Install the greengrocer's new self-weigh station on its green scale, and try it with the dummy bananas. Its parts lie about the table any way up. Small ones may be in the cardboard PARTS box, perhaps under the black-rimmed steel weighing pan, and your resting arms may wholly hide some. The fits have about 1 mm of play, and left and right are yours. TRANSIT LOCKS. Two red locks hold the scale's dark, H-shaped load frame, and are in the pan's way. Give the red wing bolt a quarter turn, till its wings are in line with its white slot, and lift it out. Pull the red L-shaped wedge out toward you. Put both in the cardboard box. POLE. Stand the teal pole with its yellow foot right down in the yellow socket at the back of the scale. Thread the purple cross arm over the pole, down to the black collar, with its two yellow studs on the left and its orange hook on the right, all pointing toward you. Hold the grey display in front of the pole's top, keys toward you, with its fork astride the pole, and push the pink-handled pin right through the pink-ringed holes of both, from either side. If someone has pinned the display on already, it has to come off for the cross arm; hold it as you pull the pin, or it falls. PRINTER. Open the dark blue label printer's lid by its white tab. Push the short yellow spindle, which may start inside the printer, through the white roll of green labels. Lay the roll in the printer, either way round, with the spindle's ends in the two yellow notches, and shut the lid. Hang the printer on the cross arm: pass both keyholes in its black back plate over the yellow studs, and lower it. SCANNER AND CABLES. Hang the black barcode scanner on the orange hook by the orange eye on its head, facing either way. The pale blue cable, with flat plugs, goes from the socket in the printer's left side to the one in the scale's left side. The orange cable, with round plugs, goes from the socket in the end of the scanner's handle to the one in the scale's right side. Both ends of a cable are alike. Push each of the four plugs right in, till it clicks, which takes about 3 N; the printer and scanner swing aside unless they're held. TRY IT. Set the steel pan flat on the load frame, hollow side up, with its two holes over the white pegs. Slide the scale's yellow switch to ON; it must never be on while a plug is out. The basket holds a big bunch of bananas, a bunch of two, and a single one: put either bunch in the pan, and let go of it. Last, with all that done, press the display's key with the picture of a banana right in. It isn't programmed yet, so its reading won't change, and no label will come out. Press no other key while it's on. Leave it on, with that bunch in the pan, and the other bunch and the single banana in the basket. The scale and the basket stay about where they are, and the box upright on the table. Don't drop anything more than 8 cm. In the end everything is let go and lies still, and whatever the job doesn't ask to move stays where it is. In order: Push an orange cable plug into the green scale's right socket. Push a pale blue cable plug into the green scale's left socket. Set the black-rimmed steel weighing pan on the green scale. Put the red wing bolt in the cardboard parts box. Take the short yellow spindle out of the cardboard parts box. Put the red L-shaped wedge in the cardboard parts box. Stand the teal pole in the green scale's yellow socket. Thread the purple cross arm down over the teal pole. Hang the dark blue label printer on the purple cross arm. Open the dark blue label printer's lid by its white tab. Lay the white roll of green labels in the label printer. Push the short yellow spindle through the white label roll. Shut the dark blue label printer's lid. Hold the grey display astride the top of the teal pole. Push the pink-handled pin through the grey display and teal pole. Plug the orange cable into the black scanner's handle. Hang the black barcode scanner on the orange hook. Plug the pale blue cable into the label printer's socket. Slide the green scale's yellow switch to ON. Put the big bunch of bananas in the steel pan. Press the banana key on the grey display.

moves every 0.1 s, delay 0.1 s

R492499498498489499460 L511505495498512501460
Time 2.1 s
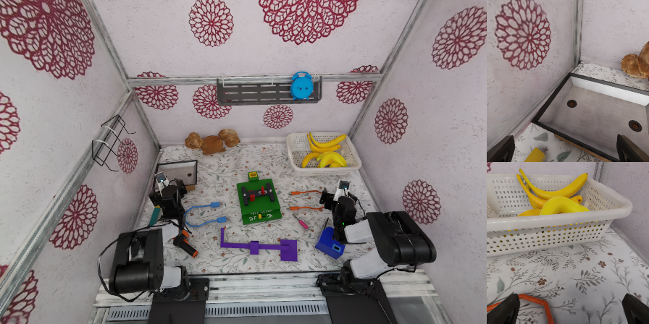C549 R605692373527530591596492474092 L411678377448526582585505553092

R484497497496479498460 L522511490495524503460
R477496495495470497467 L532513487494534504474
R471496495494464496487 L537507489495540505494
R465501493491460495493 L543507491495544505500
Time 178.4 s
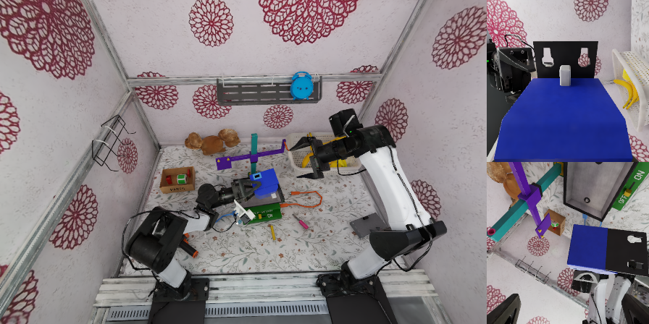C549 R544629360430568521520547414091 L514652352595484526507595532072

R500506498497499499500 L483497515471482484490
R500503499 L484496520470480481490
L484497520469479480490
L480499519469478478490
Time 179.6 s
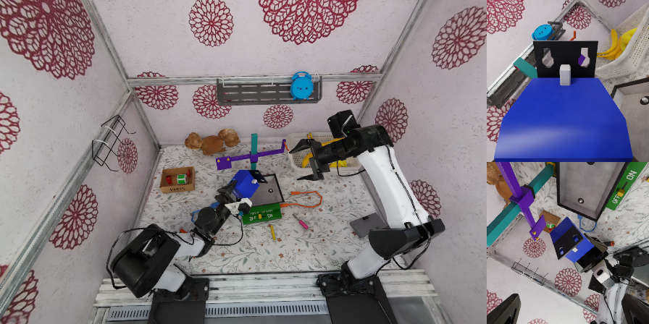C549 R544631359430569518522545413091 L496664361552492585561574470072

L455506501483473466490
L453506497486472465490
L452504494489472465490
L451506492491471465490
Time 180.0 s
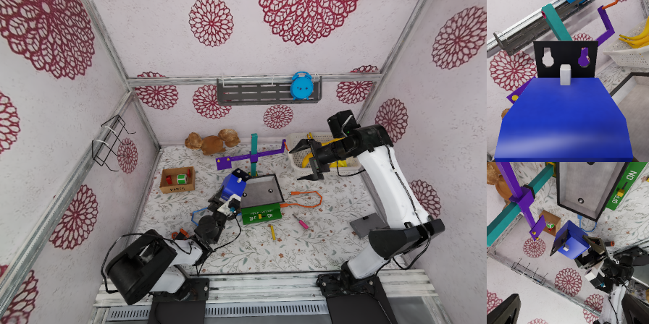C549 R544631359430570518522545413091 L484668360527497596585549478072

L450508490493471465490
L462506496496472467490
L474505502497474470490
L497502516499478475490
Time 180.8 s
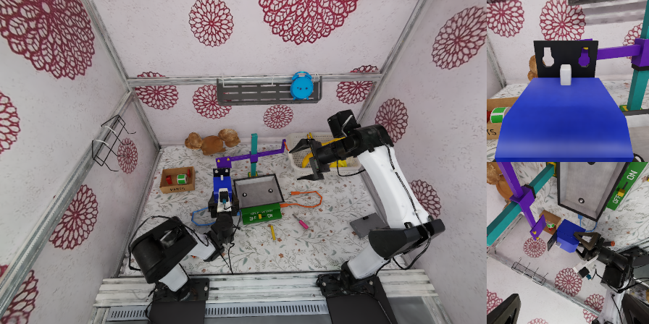C549 R544630359430569519522545413091 L478673366487502599599509513072

L508495536503496493490
L500495526503497495490
L500494515502499496490
L504497507
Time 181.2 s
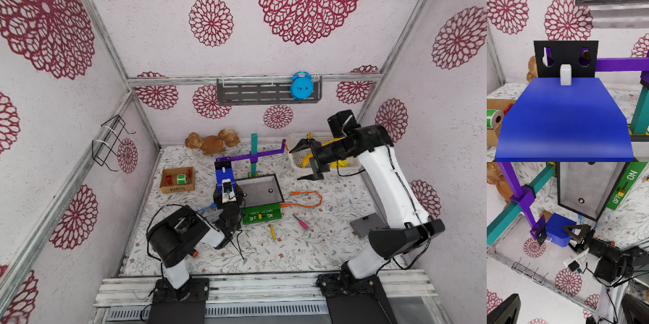C549 R544630359430569519522545413091 L479673375480501598598503520072

L505497505
L505497505
L505497505
L504497505
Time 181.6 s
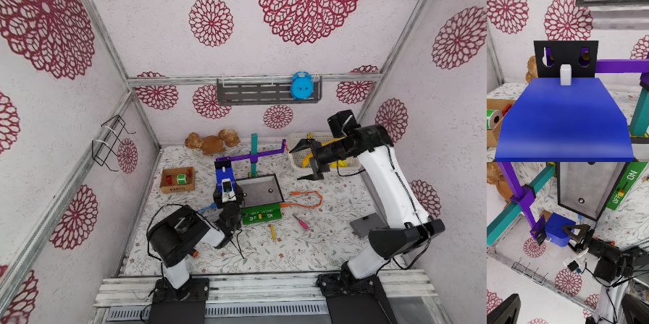C549 R544630359430569519522545413091 L480672375481501598598502519072

L502500503
L500502502
L499502501
hold
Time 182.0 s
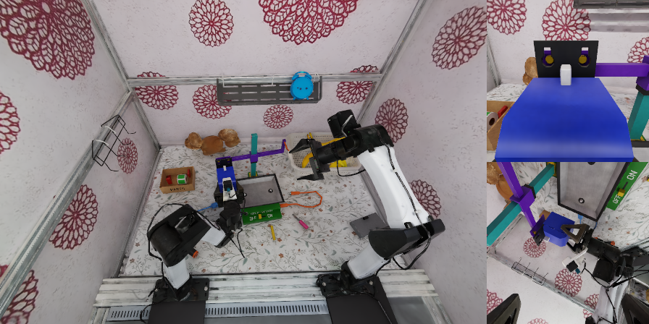C549 R544630359430569519522545413091 L480672376482501598598501518072

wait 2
L500500502501498500490
L500501504502497501490
L500501504502497501490
L498498501502498500490
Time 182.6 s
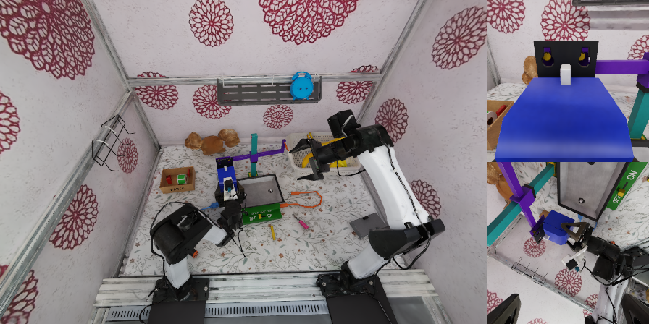C549 R544630359430569519522545413091 L482674377482501598598503518072

L496494499503498499490
L496492499503498499490
L496493499503498499490
L496494499
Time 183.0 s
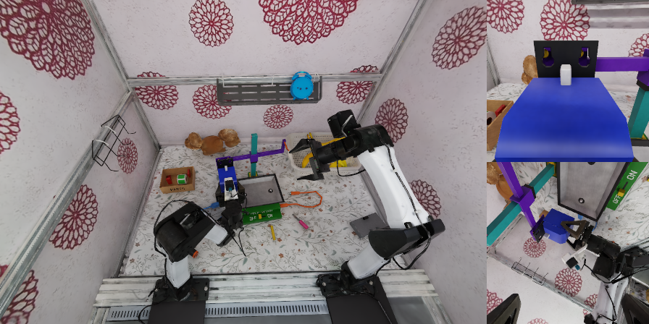C549 R544630359430569519522545413091 L482674378482501598598502518072

L497495499
L497497499
L498499499
hold
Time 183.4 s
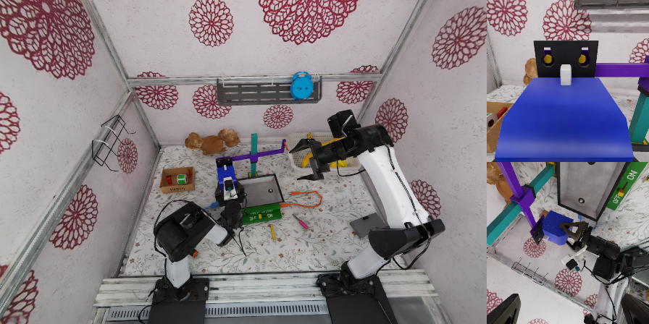C549 R544630359430569519522545413091 L481672377480499598598501520072

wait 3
L500501501
L499501502
L499501503
L500501504
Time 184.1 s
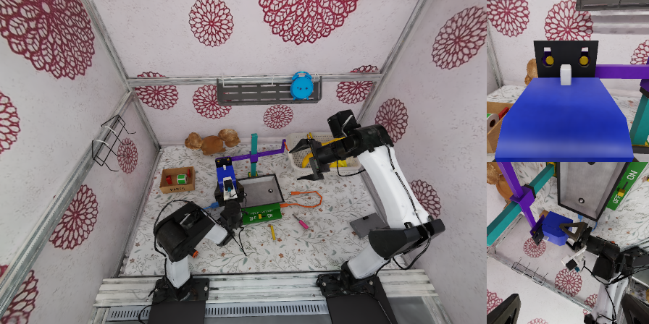C549 R544630359430569519522545413091 L480672378479498598598501521072

L501501505
L501501505
L502501507
L503502508
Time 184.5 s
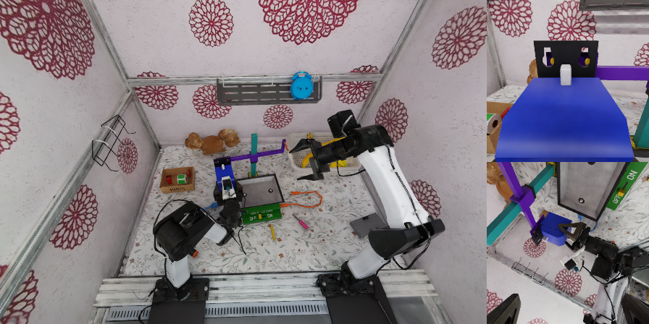C549 R544630359430569519522545413091 L478672378477498597597501523072

L505502509
L505502508
L506502507499503501490
L506502505499503501490
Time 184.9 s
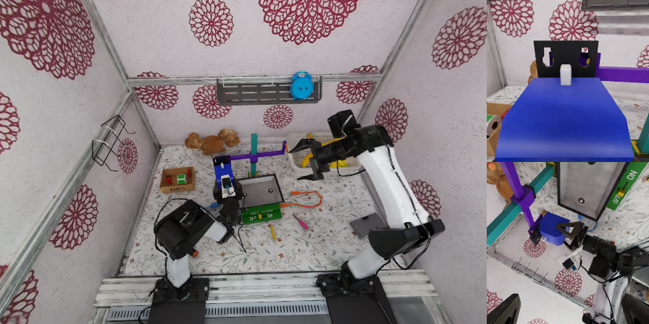C549 R544630359430569519522545413091 L478672380477498597597500523072

L506503504498503501490
L506503504498503501490
L506503503498503501490
L506502503
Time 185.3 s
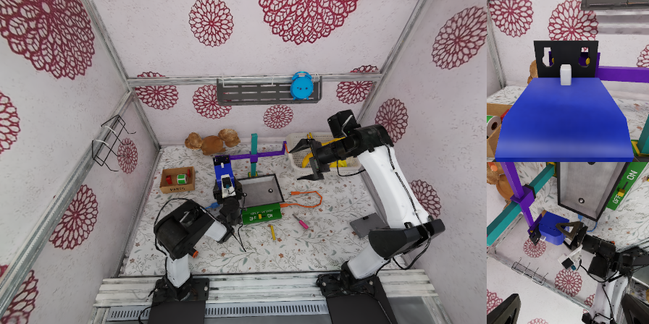C549 R544630359430569519522545413091 L478672380477498597597501523072

L505501503
L503501502
L502501501
hold
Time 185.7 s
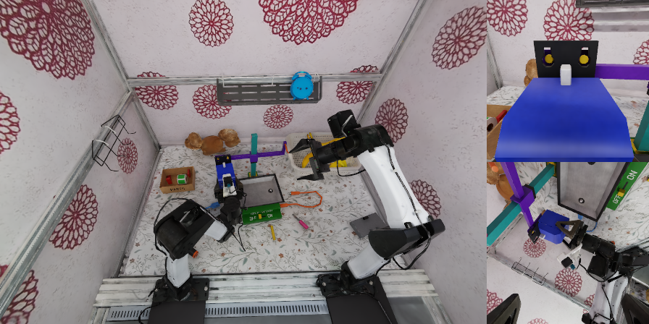C549 R544630359430569519522545413091 L480673381480499598598502520072

hold
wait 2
L498499500501501500490
L497499501501503500490
L496499501501504500490
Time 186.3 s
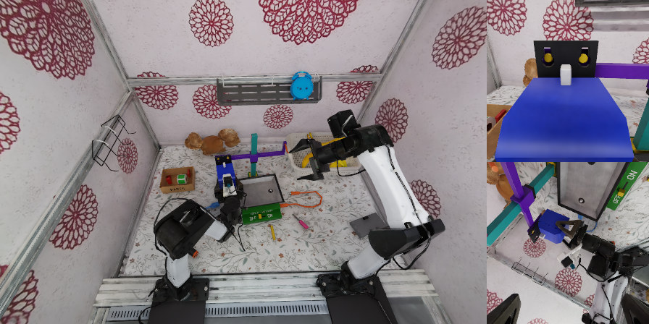C549 R544630359430569519522545413091 L479673382480500598598502520072

L495499501501506500490
L496499499501506501490
L496498497501507500490
L497497496501505500490
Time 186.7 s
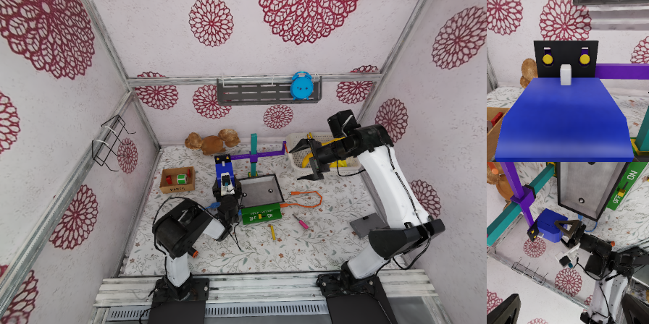C549 R544630359430569519522545413091 L478673383484500599599502516072

L498497496501504500490
L499496496501503500490
L498495495
L499495495
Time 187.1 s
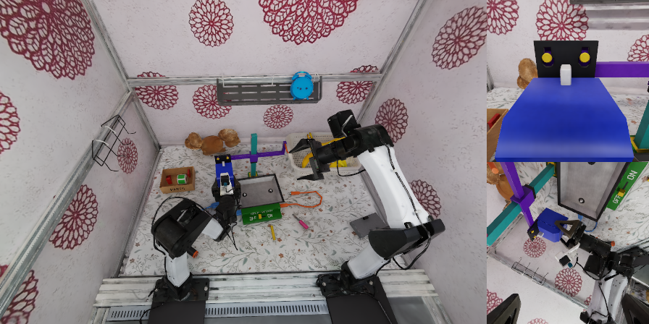C549 R544630359430569519522545413091 L478674383486500599599503514072

L498495495
L498495496
L498496498
L498498499
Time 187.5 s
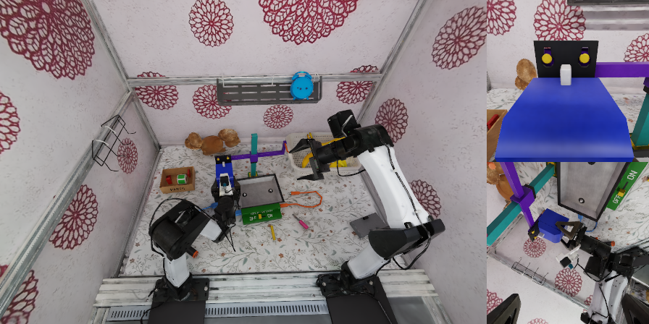C549 R544630359430569519522545413091 L478673382489500599599502511072

hold
hold
L499498500
L499498500
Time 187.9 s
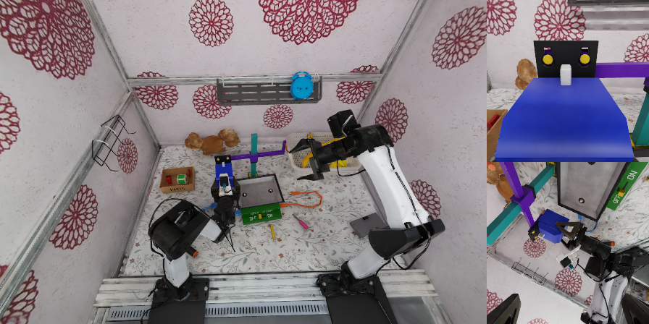C549 R544630359430569519522545413091 L478673382489500599599502511072

hold
hold
hold
hold
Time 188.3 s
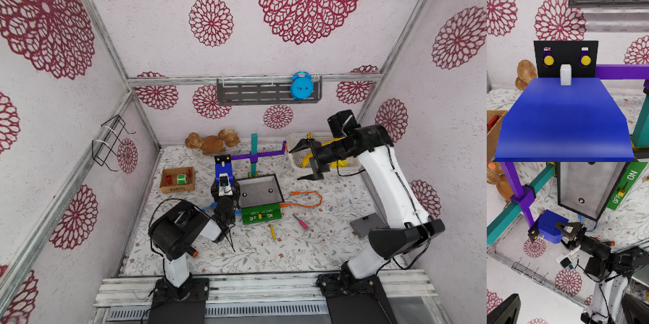C549 R544630359430569519522545413091 L478672382488499599599502512072

hold
L500503500
L501506501
L501508501
L502512502499499500490
L502516502
L503517502
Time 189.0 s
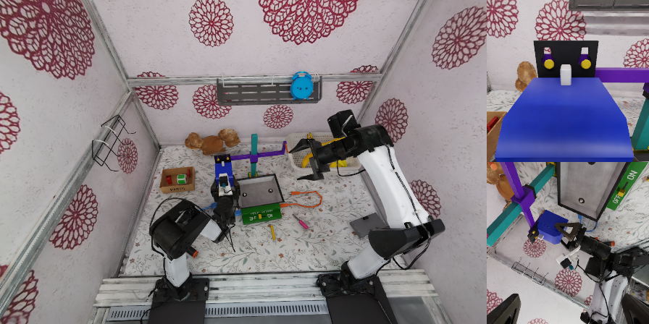C549 R544630359430569519522545413091 L478672382488498599599501512072

L503514502
L503510501
L503508501
L503508501
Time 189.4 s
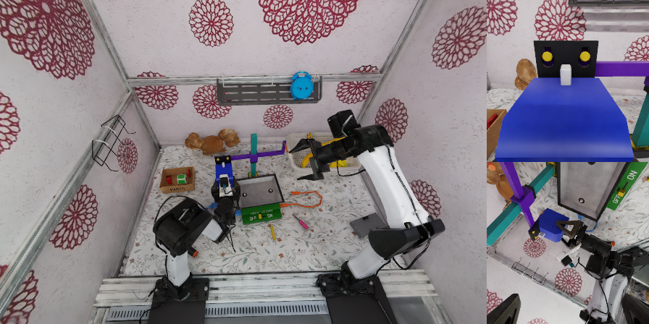C549 R544630359430569519522545413091 L478674382488498599599501512072

L503508501
L502505501
L502501501
L502501501
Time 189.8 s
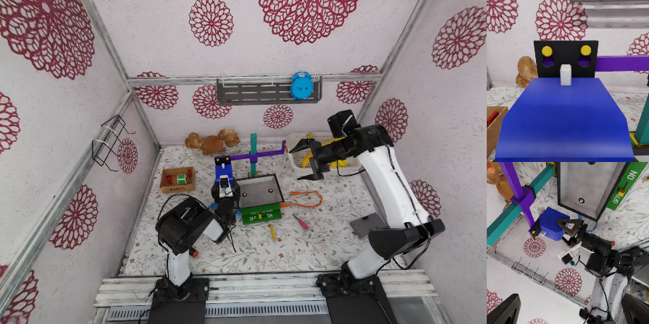C549 R544630359430569519522545413091 L478676383487499599599502513072

L501501501
hold
hold
hold
L502501488500500500521
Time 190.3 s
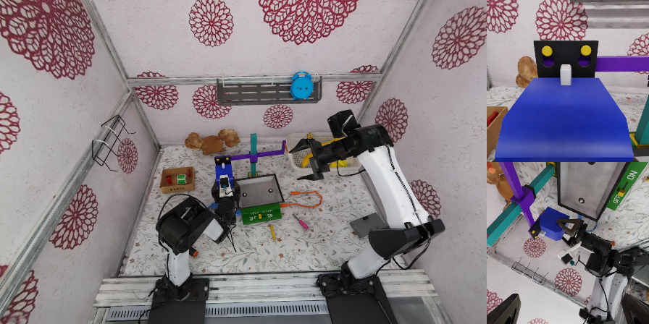C549 R544630359430569519522545413091 L478676383487499599599502513072

L502501475499500500521
L502499467498500500519
L497500465495499501500
L492495474493498500500
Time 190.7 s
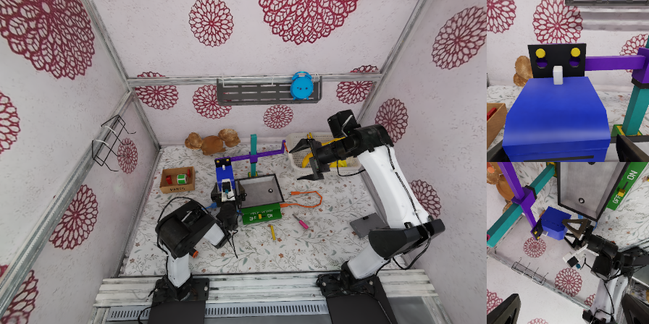C549 R544630359430569519522545413091 L481674375490498599599499510091

L491498481489497502500
L490504486486498504500
L492510489483499506500
L494512491481499507500
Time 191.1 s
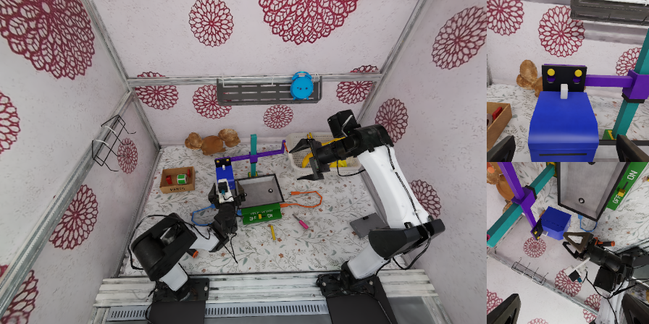C549 R544630359430569519522545413091 L480666371488502599599493512091

L495510491480500507500
L495507490480500507500
L494509489479501507500
L495510488478501507500
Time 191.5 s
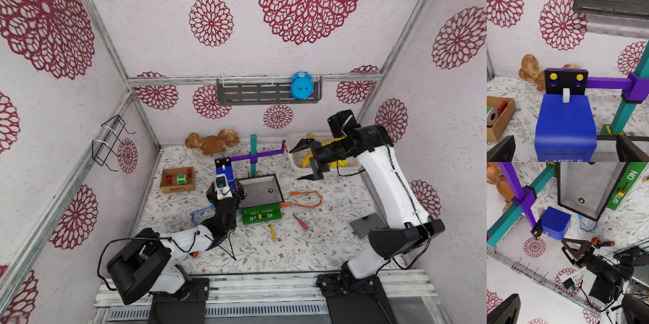C549 R544630359430569519522545413091 L479661370488513598599493513091

L495510487477502507500
L494509486476502507500
L493507486475502506500
L492508495472502505500
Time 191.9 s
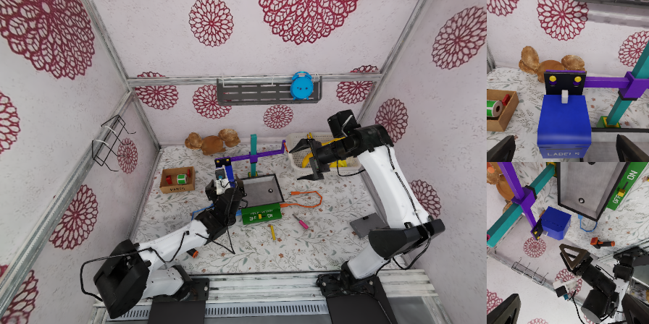C549 R544630359430569519522545413091 L480656369490527596599494512091

L490510503468503504500
L487516519463503504500
L488525529458504504500
L491531533454505504500
